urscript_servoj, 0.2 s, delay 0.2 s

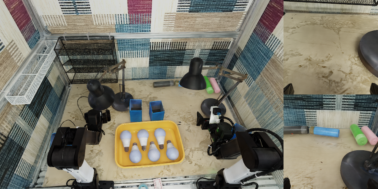R joints 0 87 10 72 -4 0, 360 -298 115, 99 6 -14, 6 -100 0, 92. L joints 0 89 24 41 -10 -4, 393 333 80, 90 17 -41, 18 -98 -2, 92. Camera -163 71 886, 65 0 -76, 1 -100 0
servoj([0.0029, 1.5259, 0.1707, 1.2494, -0.0744, -0.0054]) # right
rq_move(0) # right
servoj([0.0010, 1.5516, 0.4228, 0.7148, -0.1703, -0.0638]) # left
rq_move(0) # left

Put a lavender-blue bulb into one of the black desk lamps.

servoj([0.0948, 1.4796, 0.2778, 0.9830, -0.0318, 0.0538]) # right
